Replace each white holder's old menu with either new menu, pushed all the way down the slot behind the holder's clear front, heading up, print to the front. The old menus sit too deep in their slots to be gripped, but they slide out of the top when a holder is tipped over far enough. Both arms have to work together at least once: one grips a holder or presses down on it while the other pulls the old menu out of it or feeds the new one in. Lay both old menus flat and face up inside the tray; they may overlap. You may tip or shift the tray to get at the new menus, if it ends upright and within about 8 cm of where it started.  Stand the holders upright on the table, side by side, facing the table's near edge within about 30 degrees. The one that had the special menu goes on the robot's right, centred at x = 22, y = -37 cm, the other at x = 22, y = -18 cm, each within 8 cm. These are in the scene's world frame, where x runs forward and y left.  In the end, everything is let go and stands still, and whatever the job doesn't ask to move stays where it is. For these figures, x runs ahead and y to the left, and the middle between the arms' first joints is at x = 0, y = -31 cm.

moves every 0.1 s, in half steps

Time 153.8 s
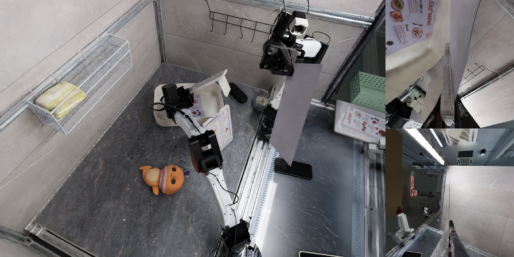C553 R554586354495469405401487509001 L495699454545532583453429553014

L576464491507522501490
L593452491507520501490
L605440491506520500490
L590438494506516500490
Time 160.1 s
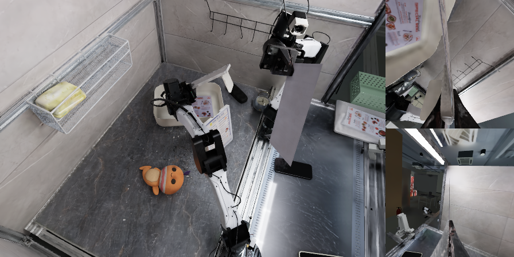C553 R554586354495469405401487509001 L498688451544531584453428551014

L513572504491506494490
L513566504491506494490
L513568504491506494490
L513568504491506494490
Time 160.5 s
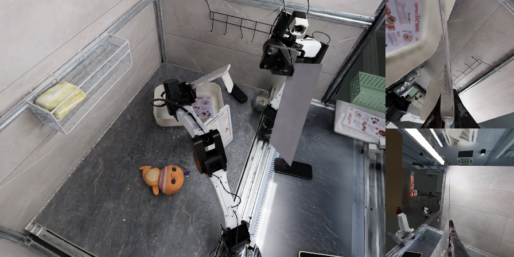C553 R554586354495469405401487509001 L497688451544531584454427550014

L513570504490506493490
L511566503489506494490
L510556501490506496490
L507532499494504497490
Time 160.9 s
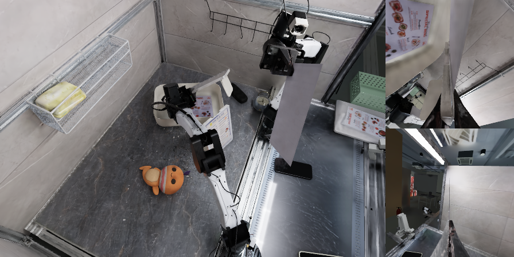C553 R554586354495469405401487509001 L498696452546533583453430553014

L506506497
L504498496
L504498496
L504498496
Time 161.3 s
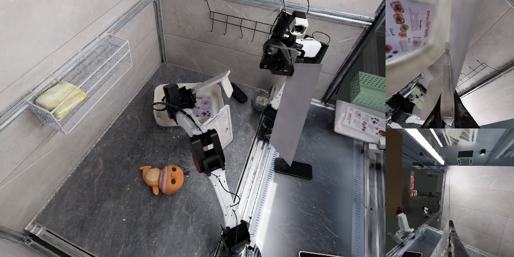C553 R554586354495469405401487509001 L498697452546532582454429554014

L503498497
L503498497
L501498496
L500498497
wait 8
L504494499
L507492499
L511488497
L516482499
L520478497
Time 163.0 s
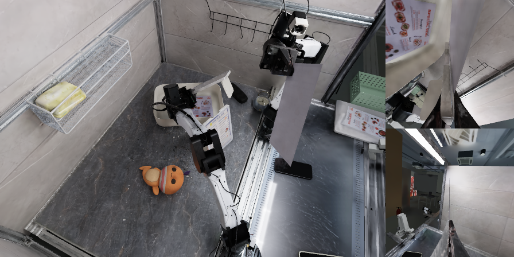C553 R554586354495469405401487509001 L499696451547533582454430554014

L523476500
L525474500500502500490
L527472501
L530468501
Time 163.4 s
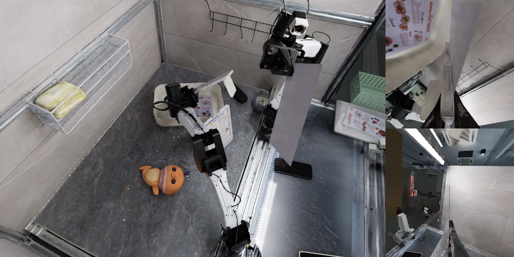C553 R554586354495469405401487509001 L501695451548534581453432556014

L533466501503502503490
L533464501
L528464503506502506490
L525462503507502507490
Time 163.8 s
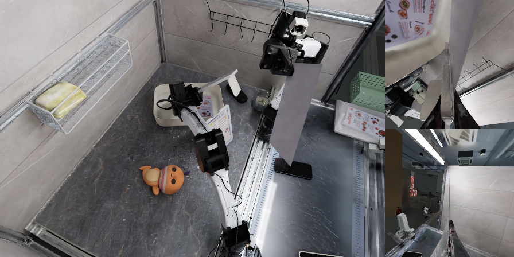C553 R554586354495469405401487509001 L506694450551534579454434559014

L524460504507500507490
L524458504509500508490
L525454506509500508490
L525452506510500510490
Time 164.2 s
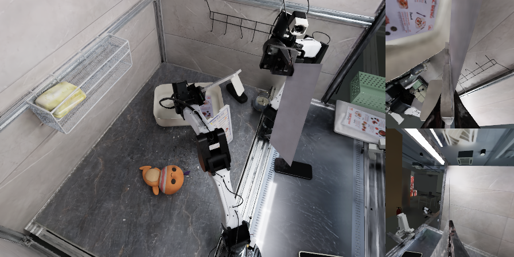C553 R554586354495469405401487509001 L510693450553536577454435561014

L523450506513500510490
L520448506514500511490
L520446506514500511490
L521442507516500513490
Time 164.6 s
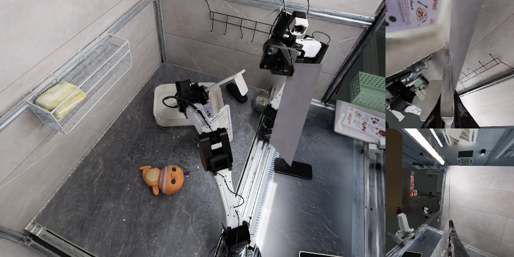C553 R554586354495469405401487509001 L514692449555537575455437563014

L523438508517498514490
L523434508517498514490
L524430510520498514490
L521428510520498514490
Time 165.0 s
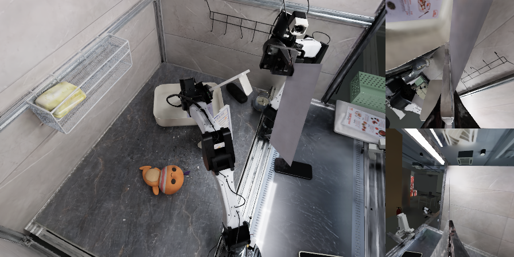C553 R554586354495469405401487509001 L519691449556538574456438565014

L520424511521498515490
L518424510521496515490
L520420511524496515490
L518414513526496517490
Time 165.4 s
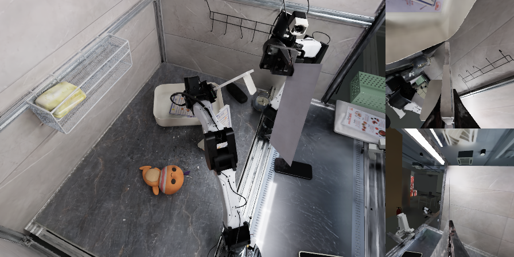C553 R554586354495469405401487509001 L524689449557539572457439567014

L521412513527498515490
L520416511526498514490
L520418514526498514490
L516418513526496514490
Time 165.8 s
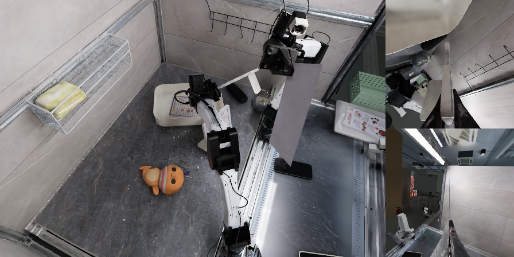C553 R554586354495469405401487509001 L528688448558540571458439568014

L511414514527496515490
L503412514527496515490
L497414514530494515490
L493416516530494515490
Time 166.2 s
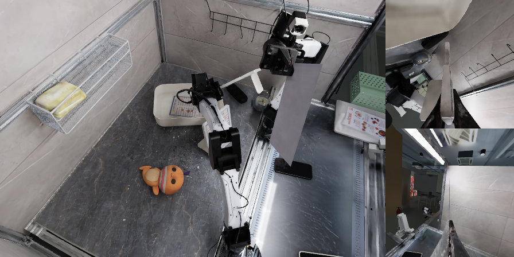C553 R554586354495469405401487509000 L531687448558541571459440568014

L490422516530494515490
L493426516528496514490
L493426516528496514490
L494428514527498513490
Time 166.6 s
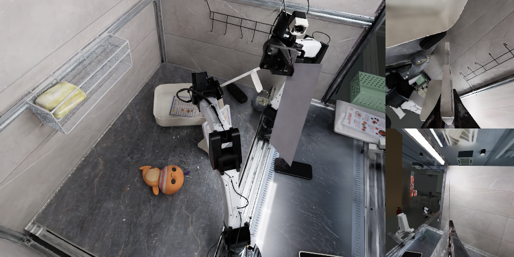C553 R554586354495469405401487509001 L530684449556540573459437566014

L496436513526498511490
L496452510520500508490
L499478507513500504490
L497502506
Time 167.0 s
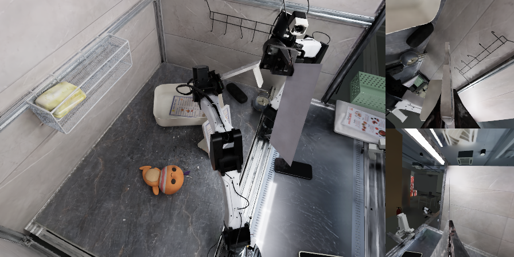C553 R554586354495469405401487509001 L529674450554534577462428558014

L499518504
L499522501
L499524501493500499490
L499524501493500499490
L500524500493500499490
L500522500493500499490
L500522500493500499490
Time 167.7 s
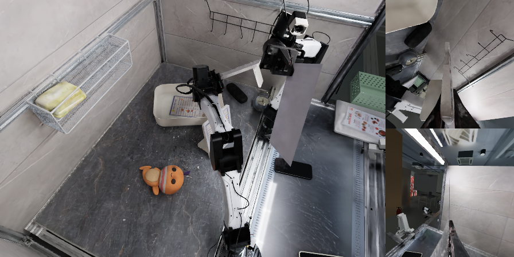C553 R554586354495469405401487509001 L529674451554533577462427557014

L500522500493500499490
L499520501
L499518501
L499516501
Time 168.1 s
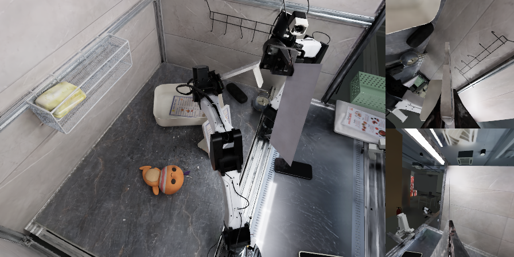C553 R554586354495469405401487509001 L529675450554534577462428559014

L499514504
L499512504
L499512504
L499506501
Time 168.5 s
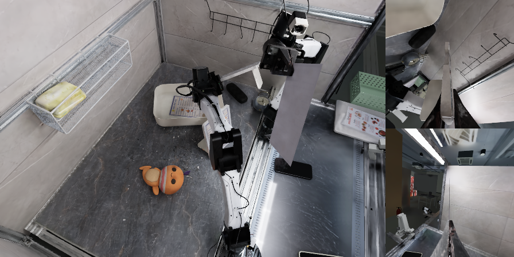C553 R554586354495469405401487509001 L529677451554536576462430560014

hold
L500490500
L500490500
L487486476501504504490
L472482452499506507490
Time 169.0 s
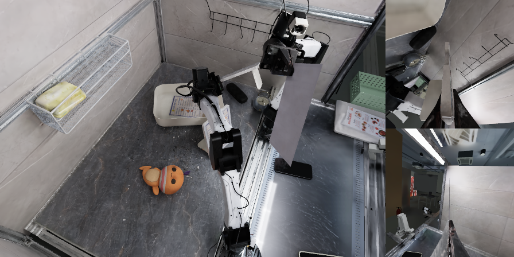C553 R554586354495469405401487509001 L529678451554536576462430560014

L464472428499510510490
L457454407499512510490
L456428397506514511490
L474420415509514508490
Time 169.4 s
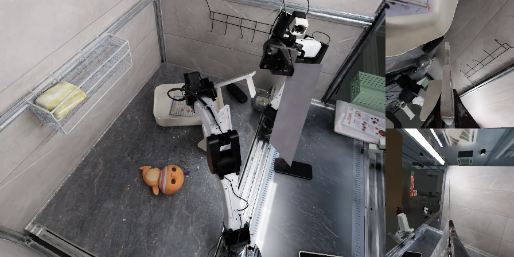C553 R554586354495469405401487509001 L521679441553543574468430564014

L488422412510518507490
L497434410507520507490
L492444397504520507490
L495454414504516504490
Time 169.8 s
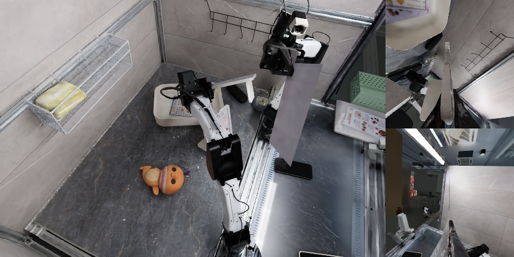C553 R554586354495469405401487509001 L517671431554544572476426562014

L491448410507514504490
L494444407509514506490
L497442395510516507490
L502446412507516504490
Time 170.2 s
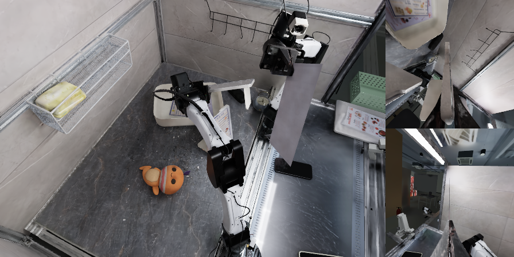C553 R554586354495469405401487509001 L512666421552544573483422560014

L505446409511516506490
L508450407510516507490
L508448395511516508490
L510452411510514504490
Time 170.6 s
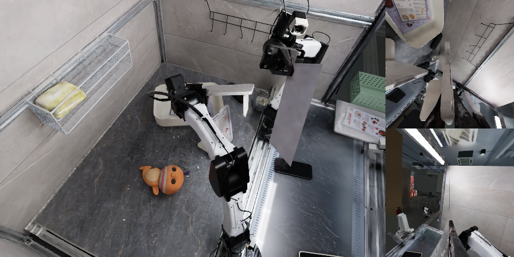C553 R554586354495469405401487509001 L509660412551545574492417556014

L512452408513514507490
L517458404513516510490
L516460392513516513490
L517466412510514507490
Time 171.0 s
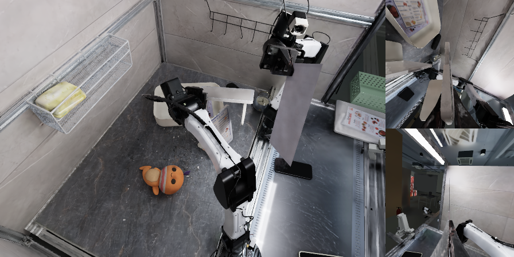C553 R554586354495469405401487509001 L507653401548544576503413549014

L519466409513514510490
L525468407514514511490
L524474402513514513490
L524470397516514518490
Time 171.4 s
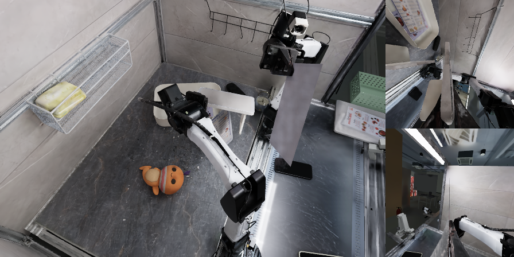C553 R554586354495469405401487509001 L506648390544544578515410542014

L526468394520514523490
L528480412514514517490
L531486412516514521490
L532490411517516525490
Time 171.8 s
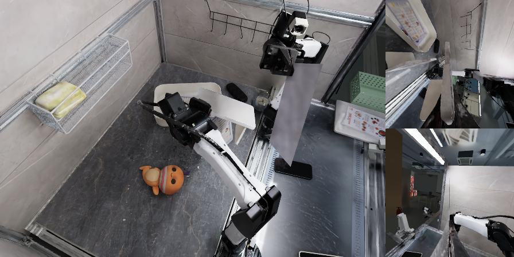C553 R554586354495469405401487509001 L507643378538543582532411532014

L531498404519514530490
L532496402520514534490
L536500409520516537490
L538506416519518538490
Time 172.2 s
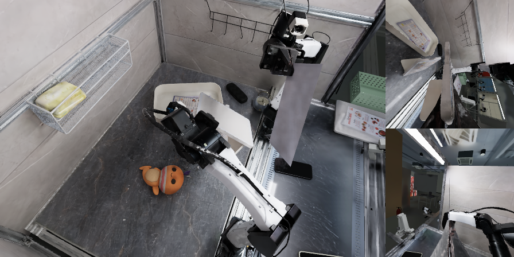C553 R554586354495469405401487509001 L508641365530542585552418522014

L535516425517518540490
L532522428516518538490
L532530433517518540490
L531532438516518541490
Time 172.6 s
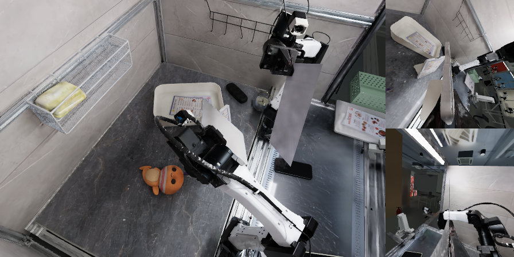C553 R554586354495469405401487509001 L509643354522542588572432515014

L531540443516520541490
L528542449517522542490
L525554455520524542490
L524560459520524542490
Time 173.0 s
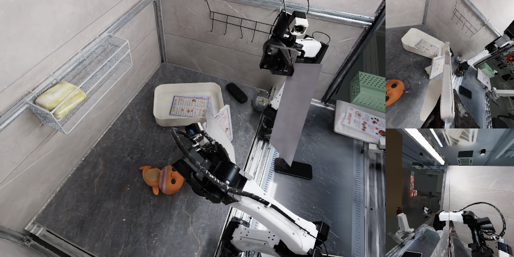C553 R554586354495469405401487509001 L510648347517542589586449508014

L518570465526526539490
L514574469531528537490
L515554479528526525490
L515552487535522515490
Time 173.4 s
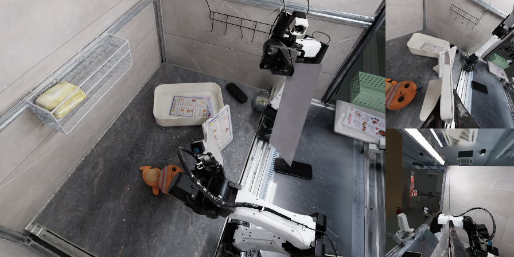C553 R554586354495469405401487509001 L508661341514539591594467500014

L514552491544518510490
L514542494541514501490
L516544501533512501490
L516540510527510501490
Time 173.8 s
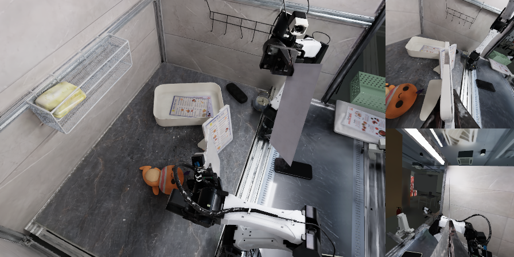C553 R554586354495469405401487509001 L507673340516530594596473492014

L517538511523508497490
L514542511518506493490
L513536513518506493490
L514536511517508491490
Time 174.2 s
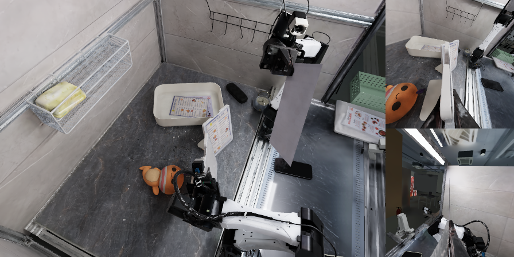C553 R554586354495469405401487509000 L507681341515528595597475492014

L517528508516508490490
L517518508514508491490
L518516507514508489490
L521514507513508487490
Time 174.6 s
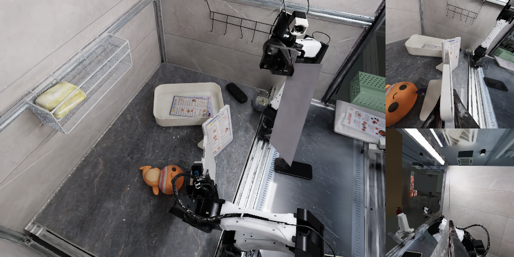C553 R554586354495469405401487509001 L506687342515527595597476491014

L521510504513508487490
L523508503511508489490
L523508503511508489490
L524512501511508489490
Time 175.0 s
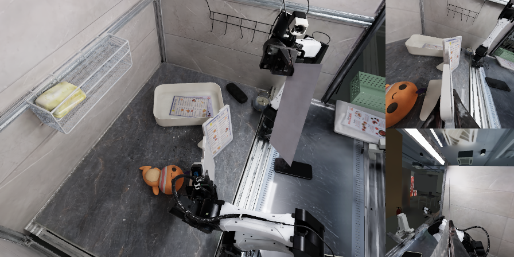C553 R554586354495469405401487509000 L506689343515526595597477492014

L525514503510508487490
L524508501510508487490
L524502501511508489490
L524498498510508490490
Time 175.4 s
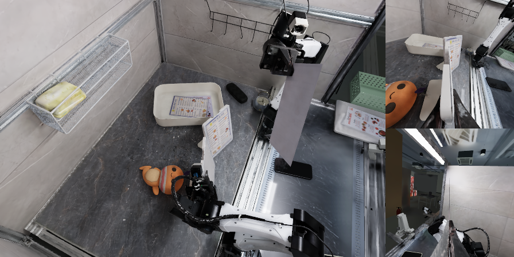C553 R554586354495469405401487509001 L505691343515526596597476492014

L525498500508508489490
L527498498510510487490
L527498498510510487490
L524496498508508489490
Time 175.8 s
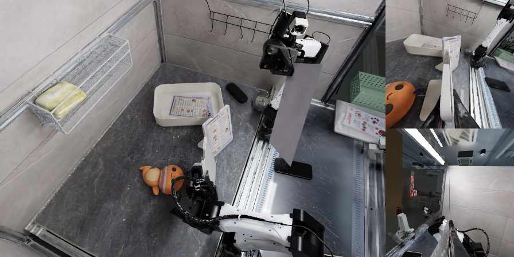C553 R554586354495469405401487509001 L507691343516524596596475490014

L521496498507506490490
L513496499504504493490
L508496500
L504496499
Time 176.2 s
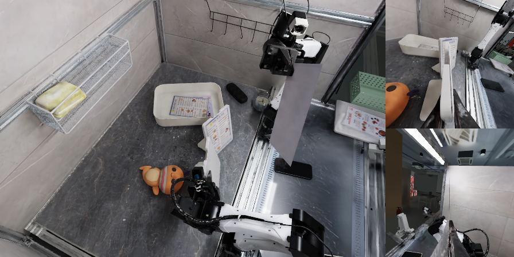C553 R554586354495469405401487509001 L509691343519521596595471487014

hold
hold
hold
hold
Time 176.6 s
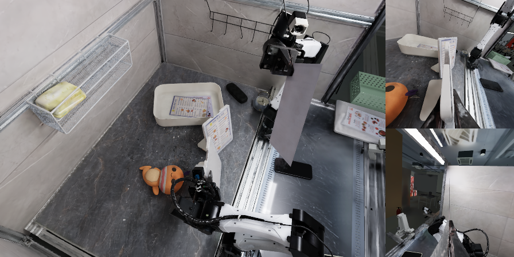C553 R554586354495469405401487509001 L509691343520521596595471487014

L496498501
L496498501
L496498501
L496498501
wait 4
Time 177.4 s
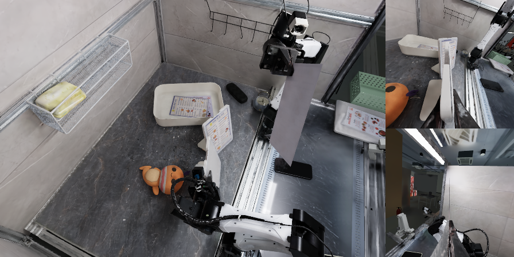C553 R554586354495469405401487509001 L509691343519521596595471487014

hold
hold
R492512523499502493500 L514492494
R483524545496506487500 L527484490
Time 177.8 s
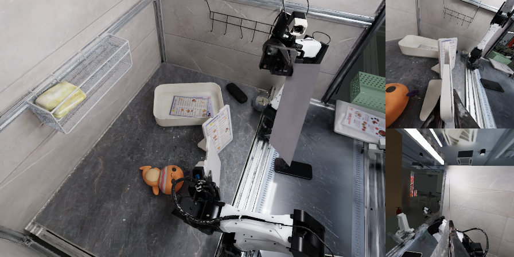C553 R553588355493469405401489510001 L509690343519520596595472487014

R473532567491512483500 L541476484
R475526576487514482500 L547476481
R478516576483514483500 L547476481496500493490
R476516575482516485500 L542478494497510492490
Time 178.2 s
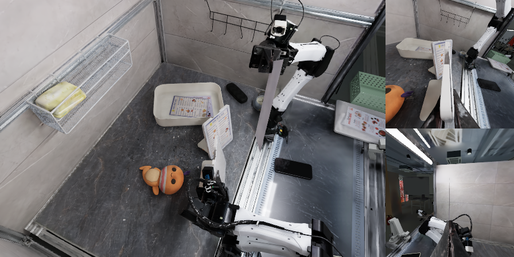C553 R546594367479466408403499523001 L516685341519520596596475486014

R473518572482516487500 L540480505497520492490
R471520572482518487500 L535480515499528493490
R473522572482518490500 L533480518500530494490
R479526572482516490500 L530476518501528499490
